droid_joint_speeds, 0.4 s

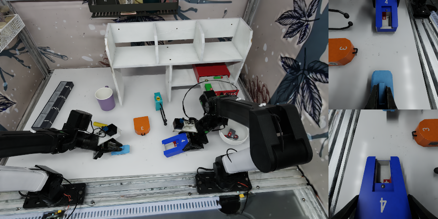R joints 8 71 33 -50 -39 -84, 156 -175 62, -5 63 -77, 100 8 0, 70. L joints -29 68 16 0 44 42, 153 87 52, 4 -81 -59, -100 -7 2, 8. Camera -227 -69 712, 65 -5 -76, -8 -100 -1

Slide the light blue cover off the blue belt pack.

[0.22, 0.31, -0.27, 0.88, -0.29, 0.43, 0.71, 0.00, 0.00, 0.00, 0.00, 0.00, 0.00, 1.00]
